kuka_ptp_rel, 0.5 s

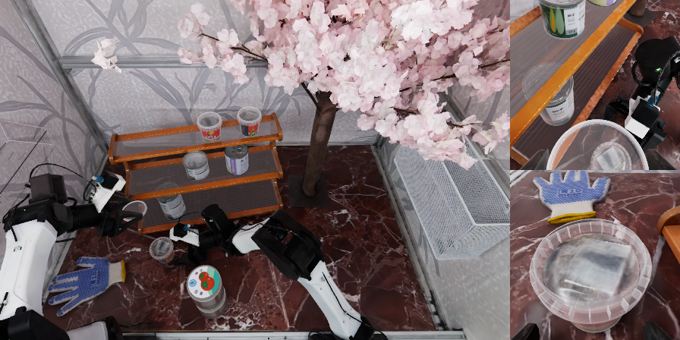R joints 49 136 76 27 -46 -21, 268 188 22, -15 92 -37, 99 15 -4, 75. L joints 20 71 64 -58 52 52, 291 269 236, 51 -65 -56, -74 -67 11, 64. Camera -112 -58 887, 63 0 -77, -1 -100 0

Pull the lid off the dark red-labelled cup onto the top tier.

R: PTP_REL {A1 -3.94, A2 -14.22, A3 -13.91, A4 1.36, A5 3.65, A6 2.94}
R: GRIP(93.2)
L: PTP_REL {A1 -15.13, A2 2.58, A3 12.17, A4 5.67, A5 -22.31, A6 -26.49}
L: GRIP(58.4)
